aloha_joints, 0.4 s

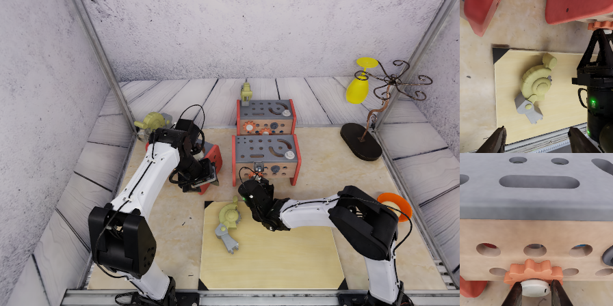R joints 55 118 65 18 47 28, 392 21 88, 93 1 -38, 1 -100 -1, 26. L joints -11 93 87 -76 19 -22, 299 184 191, 7 -36 -93, 13 -92 37, 56. Camera -125 94 848, 65 2 -76, 1 -100 -2
[-0.201, 1.625, 1.516, -1.330, 0.339, -0.381, 0.59, 0.952, 2.053, 1.127, 0.312, 0.820, 0.487, 0.27]

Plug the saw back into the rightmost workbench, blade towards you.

[-0.389, 1.527, 1.119, -1.258, 0.245, -0.993, 0.59, 0.991, 1.987, 1.043, 0.330, 0.780, 0.464, 0.11]
